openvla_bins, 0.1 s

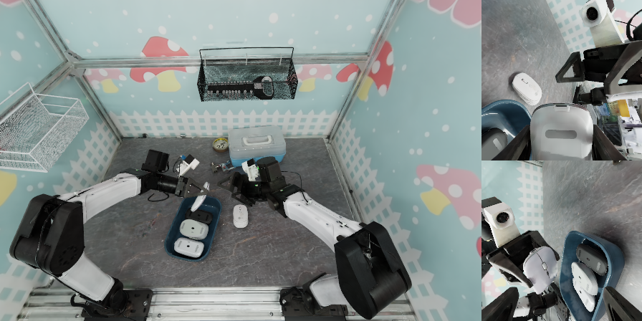R -43 103 707, -84 8 53, 48 54 69, 86. L -133 110 713, 94 25 21, 26 -19 -95, 55. Camera 797, 0 -63 -78

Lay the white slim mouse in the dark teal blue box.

130 129 127 128 137 120 237 126 131 125 138 128 139 40
